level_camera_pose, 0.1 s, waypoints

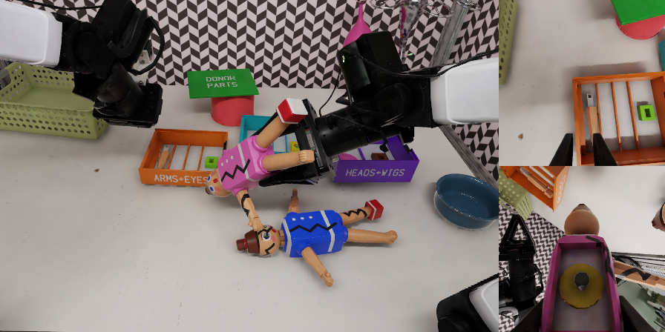R 30 320 391, -88 47 3, 26 54 -80, 60. L -178 362 547, 7 80 60, 99 -1 -10, 17. Camera 480, 2 65 76, 100 -3 0
R508580348412547503526554420060 L455591387507580560599499490017

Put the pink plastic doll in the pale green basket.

R507580348412548504526555421019 L460586377521570568594504467032
